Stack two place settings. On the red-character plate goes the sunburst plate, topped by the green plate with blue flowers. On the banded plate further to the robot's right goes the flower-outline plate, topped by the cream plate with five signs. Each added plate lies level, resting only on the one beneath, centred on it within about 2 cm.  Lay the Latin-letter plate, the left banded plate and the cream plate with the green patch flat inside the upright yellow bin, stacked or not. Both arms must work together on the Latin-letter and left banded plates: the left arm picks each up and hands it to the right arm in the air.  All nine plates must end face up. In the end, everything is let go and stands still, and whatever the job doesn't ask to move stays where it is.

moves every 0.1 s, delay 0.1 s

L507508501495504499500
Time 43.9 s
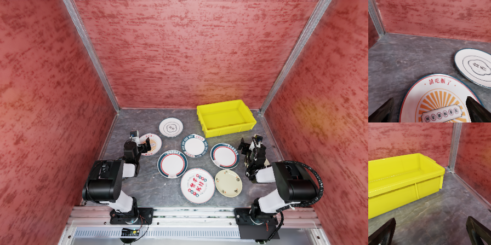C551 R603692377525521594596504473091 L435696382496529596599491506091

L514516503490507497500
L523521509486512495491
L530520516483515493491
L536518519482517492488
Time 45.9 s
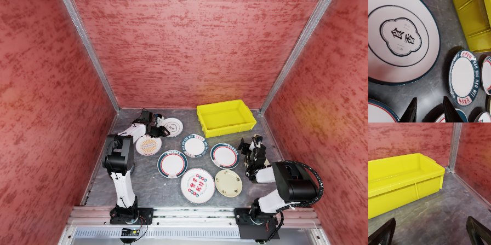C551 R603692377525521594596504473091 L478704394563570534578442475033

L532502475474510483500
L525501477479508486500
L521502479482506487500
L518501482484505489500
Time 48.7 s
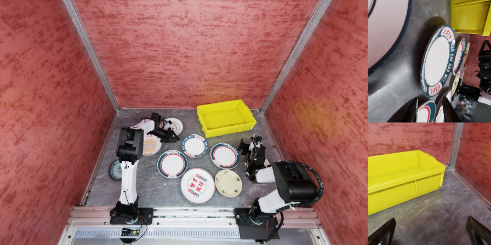C551 R602694377524524594597500475091 L495711385582557498557418494032

R466495510493486481494 L508521498498499500500
R464490511495485480494 L503510499
R464488509496485479493 L500503500
R463489507496485479500 L499502500
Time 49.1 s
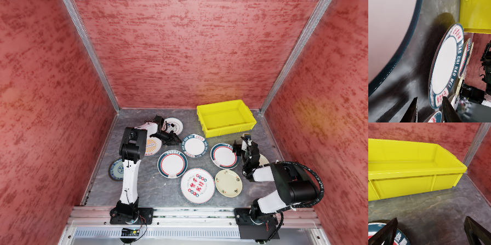C551 R591696379514529595598483491084 L498717384582557497557418494032

R463488505496485478495 L499502499
R464487505497485478500 L499502499
R465487503498485478500 L499502499
R466488501498485478500 L499502499
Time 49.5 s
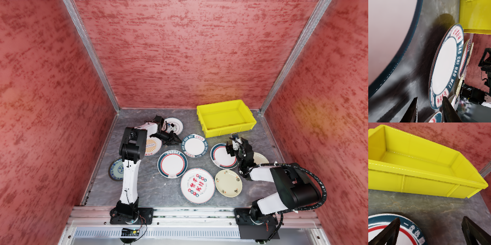C551 R577696379502533594593464510079 L498717384582557498557418494032

R466488499499485478495 L505502500
R466486498499485478495 L510503502
R466485497500485478495 L515502501
R467485496501485478500 L517503500
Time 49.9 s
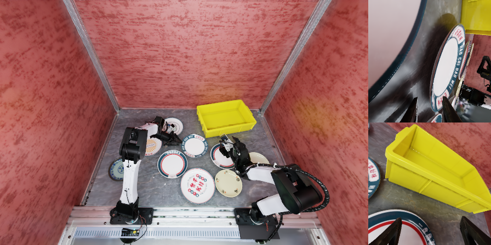C551 R565696378492537593580447528074 L499718384582557498557418496032

R468485494501484479495 L515505499500500501493
R468486492501484479500 L512505499500499501493
R468484490502484479500 L506505499499499501488
R467484489503483479500 L502505499499500501491
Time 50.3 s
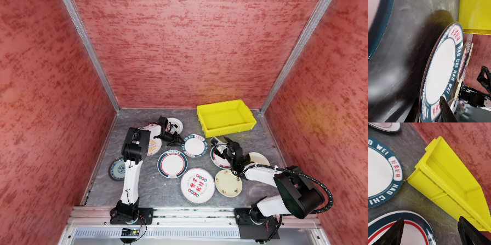C551 R554695374483541590561433542069 L504718383583556497556417496023

R469484488504483479495 L500503502500500501478
R471485487504484479495 L500503503501500501483
R471484486504484479495 L493500501500500501495
R472482485505483480500 L486496499499501501500
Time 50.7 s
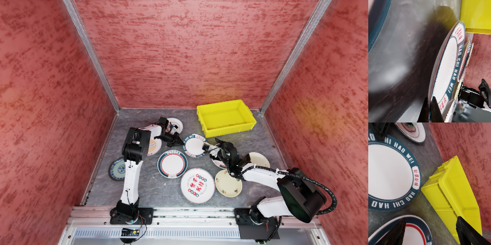C551 R543694369474544586538423552064 L505719383583556497556417496004

R473482484506483480500 L487488498
R475483483506483480500 L488480499499500501496
R476483482506484481494 L489465500499499500496
R478483483506485482494 L490452501500498499496
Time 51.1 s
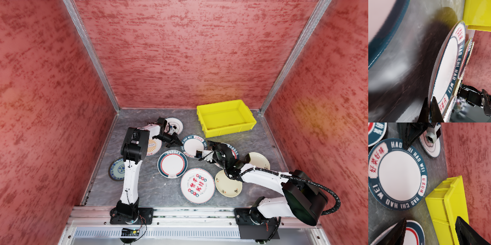C551 R534692363466548581512417554061 L502719381582557495557418500004

R485484487506488486500 L491447502502497498496
R488485490505490489500 L490442504505496497496
R491485492505492491500 L490445503506495496496
R490484493505493493500 L490452500505495496496
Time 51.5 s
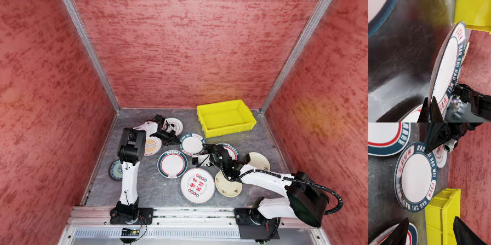C551 R528691358461551577492415552057 L499710381582557496557418503004

R490482494505494495500 L491460498503495496496
R492482496505495496500 L493466497503496496496
R494483497505497497500 L495470498502497495496
R495483498504497498500 L496471498503498496496
